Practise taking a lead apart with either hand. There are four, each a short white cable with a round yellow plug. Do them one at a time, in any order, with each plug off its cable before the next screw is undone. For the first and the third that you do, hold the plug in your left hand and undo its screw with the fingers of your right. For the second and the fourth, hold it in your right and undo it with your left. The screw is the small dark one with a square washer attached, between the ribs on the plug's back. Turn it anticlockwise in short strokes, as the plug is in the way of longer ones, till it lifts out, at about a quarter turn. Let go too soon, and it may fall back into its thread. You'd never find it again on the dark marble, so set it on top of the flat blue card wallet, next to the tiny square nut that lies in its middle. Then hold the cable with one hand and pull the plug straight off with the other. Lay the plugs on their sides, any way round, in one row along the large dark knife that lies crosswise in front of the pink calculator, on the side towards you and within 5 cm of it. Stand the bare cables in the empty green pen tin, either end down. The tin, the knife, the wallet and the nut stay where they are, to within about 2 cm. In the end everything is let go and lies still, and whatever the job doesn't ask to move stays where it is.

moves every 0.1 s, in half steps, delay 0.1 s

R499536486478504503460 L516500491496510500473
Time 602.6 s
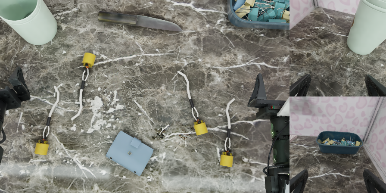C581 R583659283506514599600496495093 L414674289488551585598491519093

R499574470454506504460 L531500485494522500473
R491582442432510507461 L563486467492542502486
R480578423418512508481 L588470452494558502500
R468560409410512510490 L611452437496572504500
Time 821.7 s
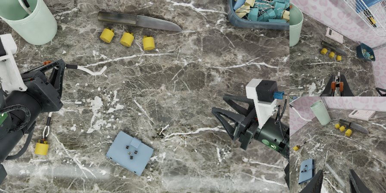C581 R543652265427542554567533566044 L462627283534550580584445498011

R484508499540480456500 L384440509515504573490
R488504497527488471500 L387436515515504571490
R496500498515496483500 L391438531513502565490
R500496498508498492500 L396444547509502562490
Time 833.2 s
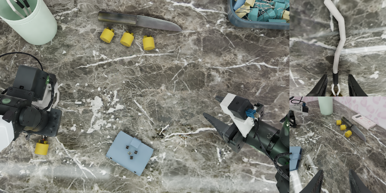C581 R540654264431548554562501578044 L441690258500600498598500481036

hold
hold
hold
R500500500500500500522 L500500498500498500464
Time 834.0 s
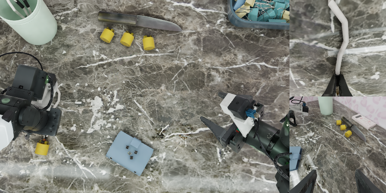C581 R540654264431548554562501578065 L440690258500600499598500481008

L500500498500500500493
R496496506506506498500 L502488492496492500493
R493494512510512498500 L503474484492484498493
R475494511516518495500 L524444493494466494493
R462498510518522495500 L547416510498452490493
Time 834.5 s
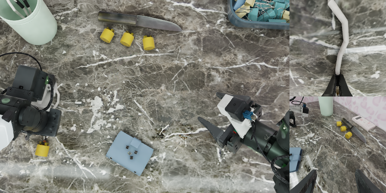C581 R538654264431547556563499578065 L440690256500600496599499485008

R450498504522524495500 L582400538507434486493
R450496508524526495500 L610398549511424483493
R450492510526528495500 L626414548511416479493
R449490512526528497500 L628430548507412478493
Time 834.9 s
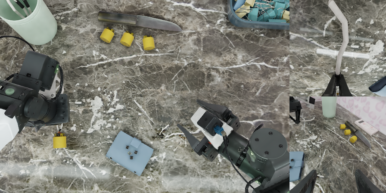C581 R526655260434544561564491576065 L453677264507600502599492512008

R449498512524528497500 L628452546503412478493
R448506510524528497500 L628466548501414480493
R450512506522526497500 L622470544501424482493
R450514502520522499500 L612470545505432482493
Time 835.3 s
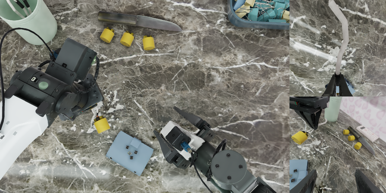C581 R513657256437541566565481573065 L473670271515598510586482547008

R464512504516518499500 L584474534505452486493
R476512505510514500500 L559478527506468490493
R495502512508514502500 L533484520506482496493
R501494514506512502500 L519486517506488498493
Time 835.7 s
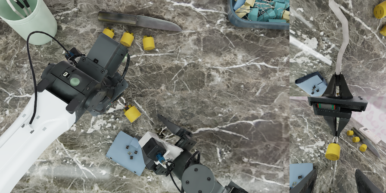C581 R505662253440540569566475571065 L486668275519597514573477564008

R505492516506510502500 L511488514506494500493
R505494514504508502500 L511486512506496500493
R503494512504508502500 L511486512506498500493
R503496512504508502500 L511486512506498500493
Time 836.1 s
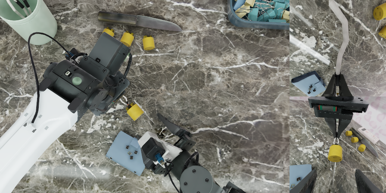C581 R505661254441539571567475569065 L487668276519597514570476567008

R502496510502506502500 L508490510
R500496506 L504496506
R500496504
R500496502
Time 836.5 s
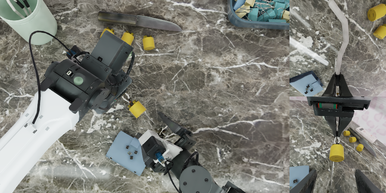C581 R506661255443538573569474567065 L488667277520597516570475567008

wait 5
R494500506
R488502511
R481506521500502500500
R477508525
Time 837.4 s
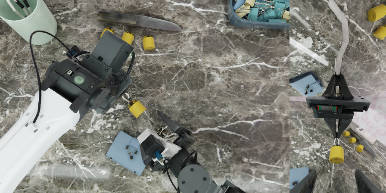C581 R505661256443538573570474567065 L488667277519597516570475567008

R481504521
R485500519
R489500519
R489502521
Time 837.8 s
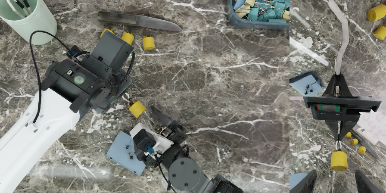C581 R501663259444538573570474567065 L488667277519597516570475567008

R489506519
R493502512
R491502512
R491504512
